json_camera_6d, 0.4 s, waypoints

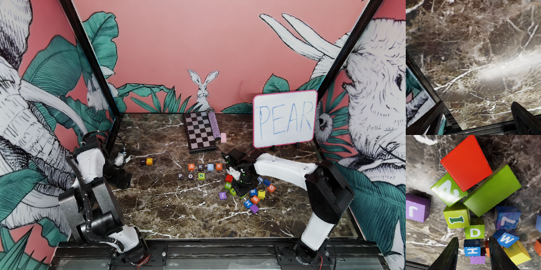R 172 248 865, 0 64 77, 84 -41 35, 41. L -353 196 819, 1 58 82, 94 27 -20, 92. Camera 863, 2 -64 -77
{"right": {"position": [0.172, 0.248, 0.865], "rotation": [-0.536, -0.648, 0.540, 0.844, -0.410, 0.346], "gripper": 0.041}, "left": {"position": [-0.353, 0.196, 0.819], "rotation": [0.336, -0.772, 0.539, 0.942, 0.269, -0.201], "gripper": 0.092}}

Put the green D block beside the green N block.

{"right": {"position": [0.174, 0.268, 0.888], "rotation": [-0.534, -0.646, 0.545, 0.845, -0.406, 0.347], "gripper": 0.041}, "left": {"position": [-0.353, 0.197, 0.819], "rotation": [0.336, -0.772, 0.540, 0.942, 0.268, -0.202], "gripper": 0.093}}
